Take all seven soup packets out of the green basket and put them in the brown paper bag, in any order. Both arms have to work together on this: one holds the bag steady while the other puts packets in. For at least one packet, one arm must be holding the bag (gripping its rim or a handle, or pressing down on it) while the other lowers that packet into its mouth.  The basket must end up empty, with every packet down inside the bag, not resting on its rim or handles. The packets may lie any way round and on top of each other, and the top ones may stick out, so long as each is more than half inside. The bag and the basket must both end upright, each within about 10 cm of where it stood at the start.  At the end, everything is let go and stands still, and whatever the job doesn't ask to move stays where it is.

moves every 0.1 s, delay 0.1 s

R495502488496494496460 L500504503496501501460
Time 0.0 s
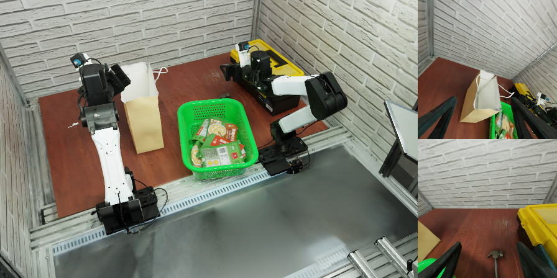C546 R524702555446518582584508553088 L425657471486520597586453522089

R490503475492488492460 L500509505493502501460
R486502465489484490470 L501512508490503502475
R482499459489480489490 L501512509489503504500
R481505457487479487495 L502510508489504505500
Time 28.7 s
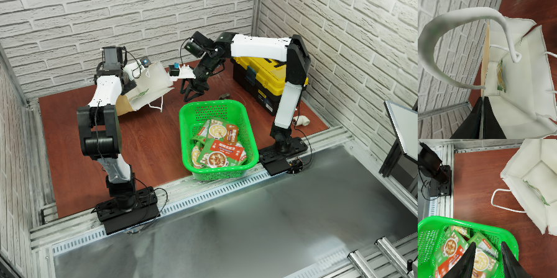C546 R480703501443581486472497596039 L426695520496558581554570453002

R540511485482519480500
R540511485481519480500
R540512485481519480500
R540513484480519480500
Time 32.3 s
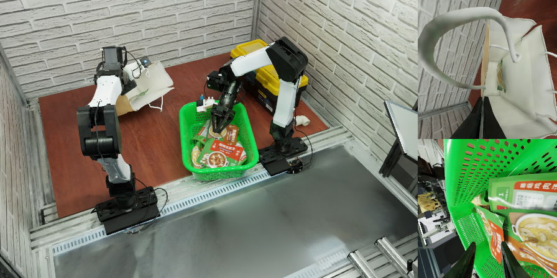C546 R509735489467571438534571562039 L426695520496558581554570453002

hold
R499503500
R499506500
R498507500
R497509501
R496510502
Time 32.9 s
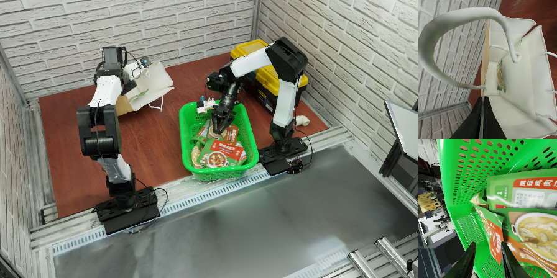C546 R510736489468571437535571562039 L426695520496558581554570453002

R496509502
R495509502
R495509502
R495509501501500501500
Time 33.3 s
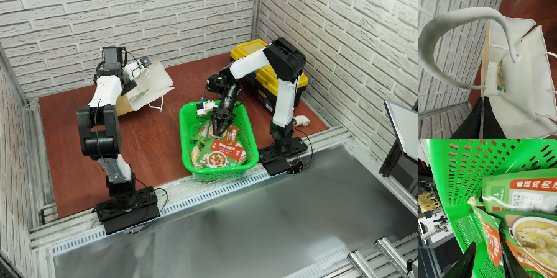C546 R509739489468571437535571562039 L426695520496558581554570453002

R496509501
R496509501
R496508501
R496509501
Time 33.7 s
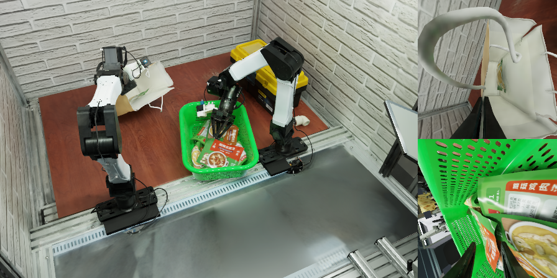C546 R509741489468571437535571562039 L426695520496558581554570453002

R496510501
R497509501
R497509501
R496509501
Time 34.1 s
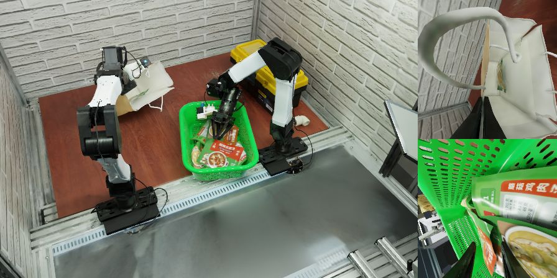C546 R509744489468571437535571561039 L426695520496558581554570453002

R496508501
R500500500500500500500
R500500500
hold
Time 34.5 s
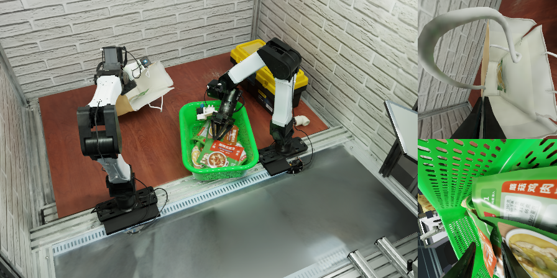C546 R509744488467570436535572560039 L426695520496558581554570453002

hold
R497500494
R493500487
R490499482
R487498481
R489498489501502502460
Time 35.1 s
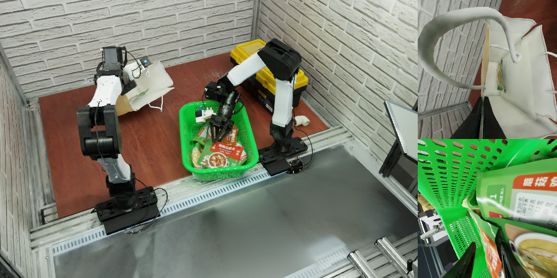C546 R508744484469570435535572560039 L426695520496558581554570453002

R492499496501502502460
R494496500501502502482
R498499503504502499494
R497495503505502498495
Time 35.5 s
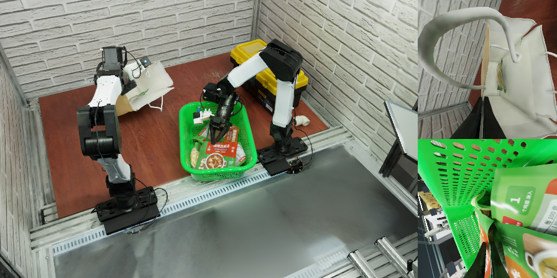C546 R506742481467566433532575558005 L426695520496558581554570453002

R497491501505502498500
R496486500505501498500
R495482499505501497496
R495477496505501497497
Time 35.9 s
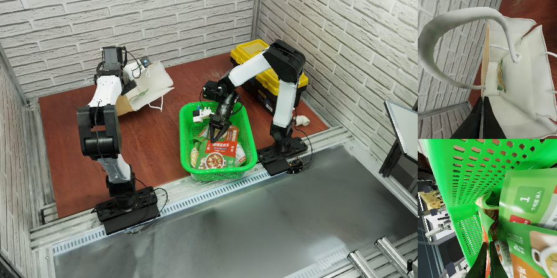C546 R505739480466566433532575558003 L426695520496558581554570453002

R494474494505502497498
R496471497505502497498
R497468502504502498499
R497475503503502499499
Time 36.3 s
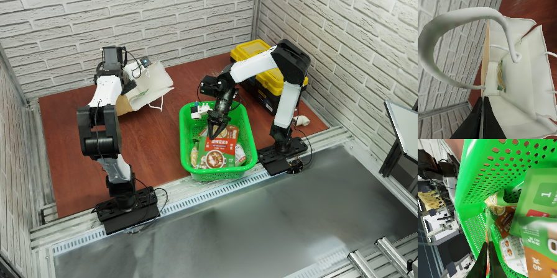C546 R504732478467568434533573559001 L426695520496558581554570453002

R498484502
R500492501
R498494501
R497493502
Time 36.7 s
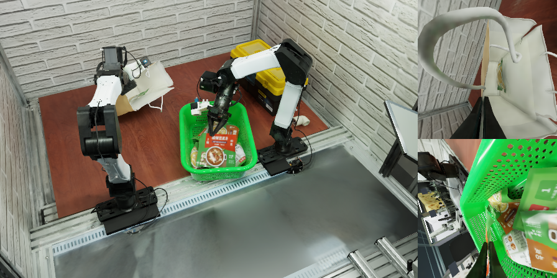C546 R504728478468569435536572559001 L426695520496558581554570453002

R496493502503500502499
R496493502503500502499
R496495501
R498498501
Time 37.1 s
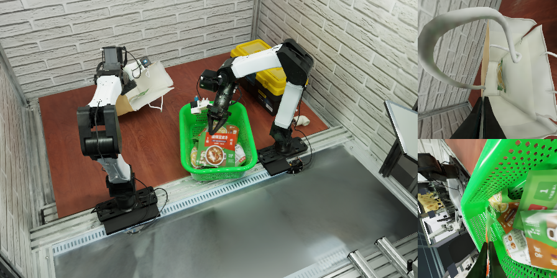C546 R504727478468570436535572560001 L426695520496558581554570453002

hold
hold
hold
R499494501507497503499
R499488502514494506499
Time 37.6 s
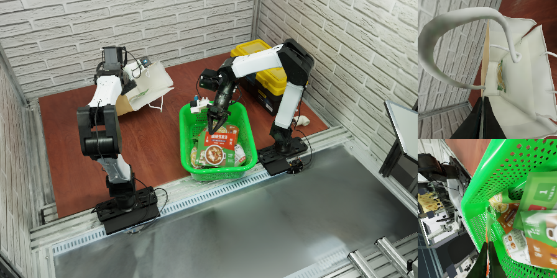C546 R504727478468571437535571561001 L426695520496558581554570453002

R499483503519491508499
R500482505522490509499
R502485507523490508499
R503488507524490507499
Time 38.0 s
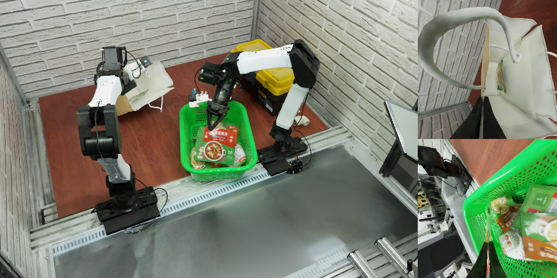C546 R503720478466578447524561575001 L426695520496558581554570453002

R501487508525490507499
R499486509526490507499
R496485511526490508499
R495485512526490508499
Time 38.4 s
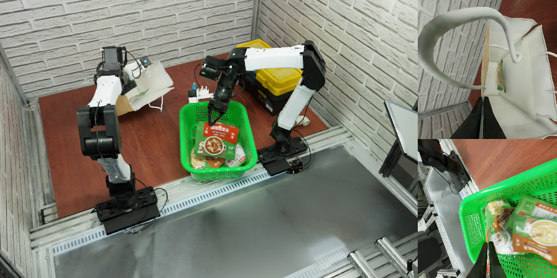C546 R503715479464585463511544589001 L426695520496558581554570453002

R493485513527490508499
R491485513527490508499
R489484513527490509499
R488483514527490509499
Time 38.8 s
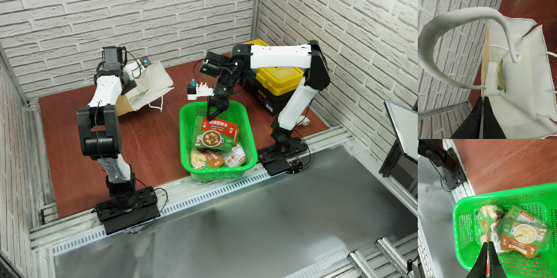C546 R501710480460589479497521598001 L426695520496558581554570453002

R486481515527490510499
R483479515527491511499
R481478516528491511499
R479477516528491512499
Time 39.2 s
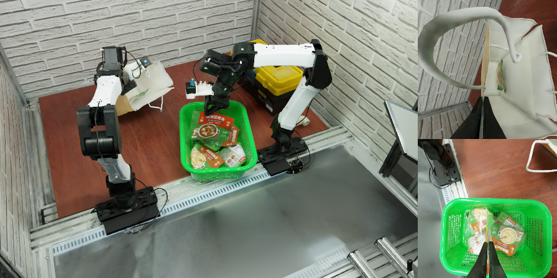C546 R499705481455589495485498599001 L426695520496558581554570453002

R476476516528490513499
R475476516528490513499
R474475516528490514499
R472473516528491515499
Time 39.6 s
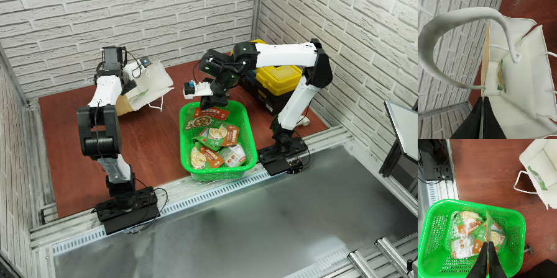C546 R495700483448585511475473593001 L426695520496558581554570453002

R471472516528491515499
R471471516528491515499
R472472516528491515499
R472474516528490515499
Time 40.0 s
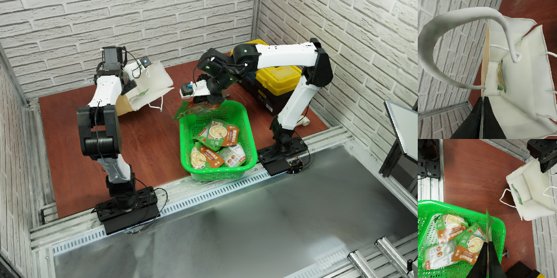C546 R489694486438575523469449580001 L426695520496558581554570453002

R472476516528490514499
R472477516528491513499
R471476515528491514499
R472476514528491515499
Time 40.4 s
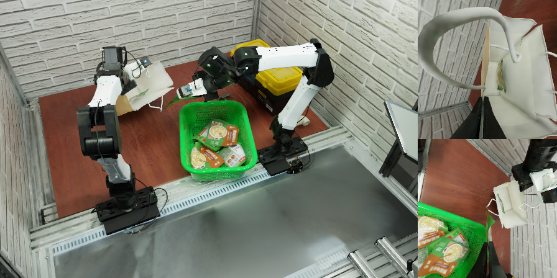C546 R483689489428562532465429561001 L426695520496558581554570453002

R473477515527491515499
R474476516526492515499
R468485521520495514499
R464494527514498512499
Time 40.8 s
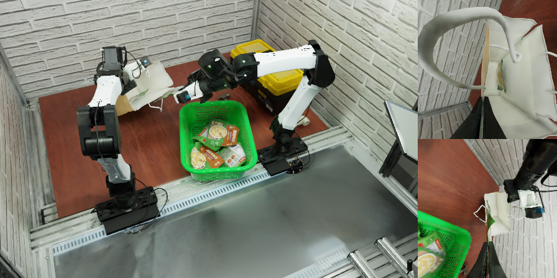C546 R477687491420548535465415539001 L426695520496558581554570453002

R462502528509500510499
R459511526506500509499
R460515524505499509499
R462514524505499510499
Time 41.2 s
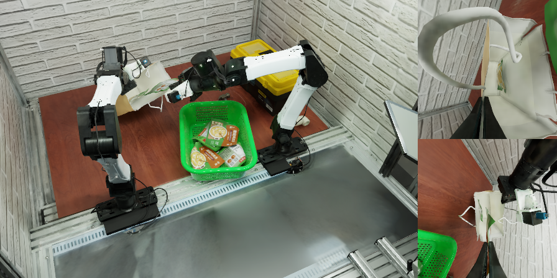C546 R467690500418542539469410531001 L426695520496558581554570453002

R462513526504499509499
R462512526503499509499
R464510525502499508499
R463508526501499507499
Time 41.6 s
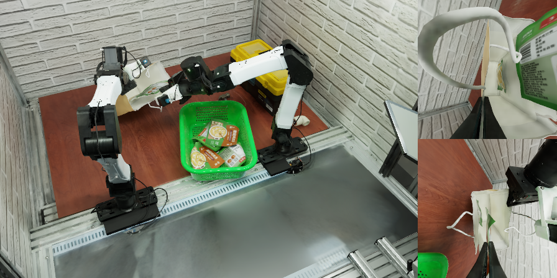C546 R458699507418541539470410530001 L426695520496558581554570453002

R461504526501499507499
R462500526501499508499
R465502525501499507499
R469504522500499505499
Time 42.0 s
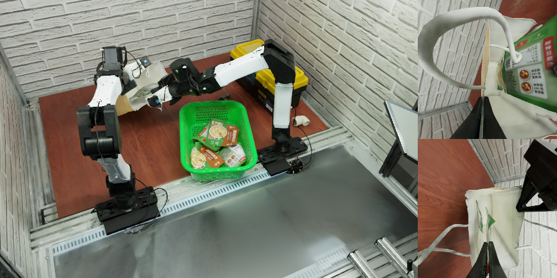C546 R448706514418542539469410531001 L426695520496558581554570453002

R472503520500499505499
R476502518501500505499
R483500514501500505499
R485500513502500505499
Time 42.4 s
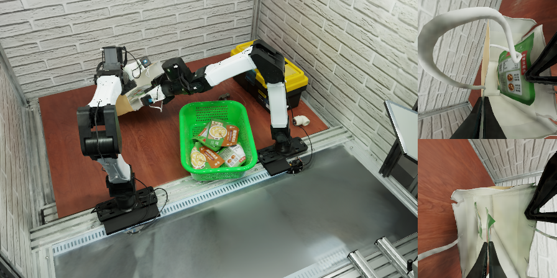C546 R442709518418543537468411533001 L426695520496558581554570453002

R486499512502500506499
R485498513502501506499
R486499513502501506499
R486499514502501505499
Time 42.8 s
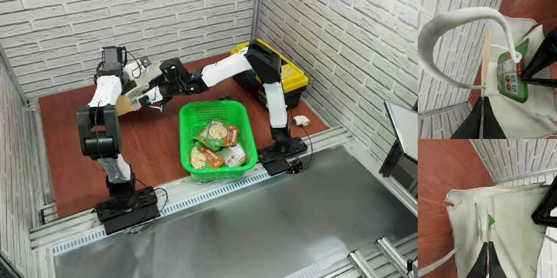C546 R439711520418543537468411533001 L426695520496558581554570453002

R487498514502501505499
R487499514503501505499
R490498512503501505499
R491497510502500505499
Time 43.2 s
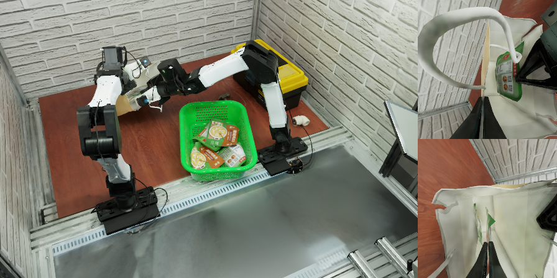C546 R437712521418543537468411533001 L426695520496558581554570453002

R493495509502501505499
R493494509502501506499
R493495509502501505499
R493495509502501505499
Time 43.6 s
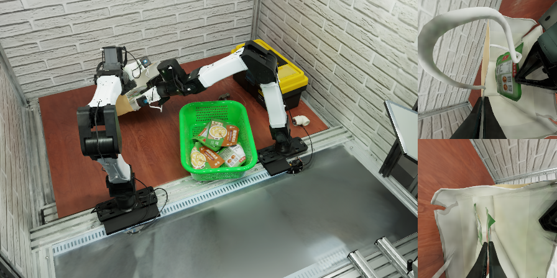C546 R437713521417543537468411533001 L426695520496558581554570453002

R494496508502501505499
R496496506502500504499
R497495502501500503499
R499497500
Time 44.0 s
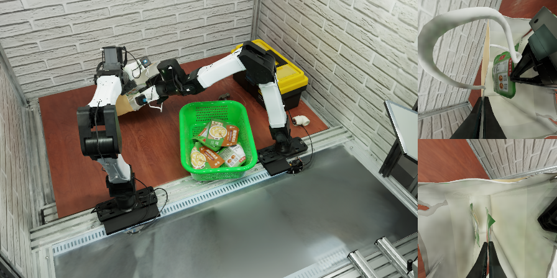C546 R436712524416539538472409532001 L426695520496558581554570453002

hold
hold
R500502499
R501502499
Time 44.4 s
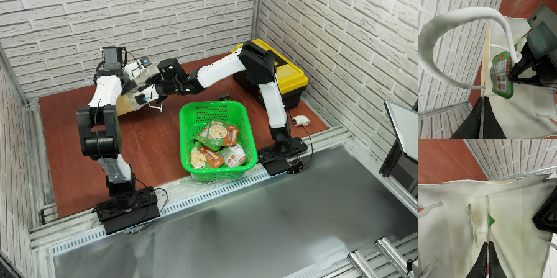C546 R435711524416538538473409531001 L426695520496558581554570453002

R501502499
R501502500
R501502500
R501502500
R501502499
hold
R501502500
R501502500
R501502500
R501502500
hold
R502501499500500499527
R503500498500500499527
R514493492500500500521
R525485487
